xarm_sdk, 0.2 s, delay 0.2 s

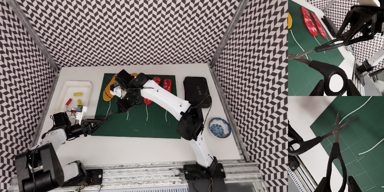R 285 99 158, -8 44 -89, 71 -60 -37, 29. L 233 206 135, 36 -93 -11, -57 -31 76, 34. Camera -94 8 877, 54 -3 -84, -5 -100 1
right.set_servo_cartesian([285.4, 98.9, 157.9, -157.6, -15.3, 43.3])
right.set_gripper_position(264)
left.set_servo_cartesian([232.9, 206.4, 134.9, 98.3, -39.5, 15.8])
left.set_gripper_position(307)

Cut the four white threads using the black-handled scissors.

right.set_servo_cartesian([287.3, 99.7, 159.1, -157.2, -15.8, 43.0])
right.set_gripper_position(0)
left.set_servo_cartesian([234.6, 205.8, 136.6, 98.2, -39.2, 16.1])
left.set_gripper_position(0)
